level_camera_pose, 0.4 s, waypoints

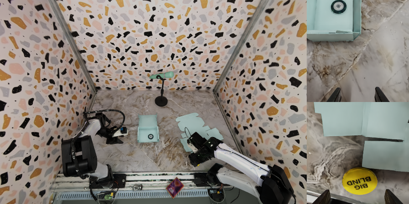R 289 832 232, -1 100 -1, 91 1 41, 69. L -192 783 346, 60 80 2, 5 -2 -100, 41. Camera 868, 2 76 65, 100 -2 0
R572708308499600499591501541069 L452696336560580502505498400041

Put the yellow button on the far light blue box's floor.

R571713309497600501592502540070 L452696336561580502505499400040
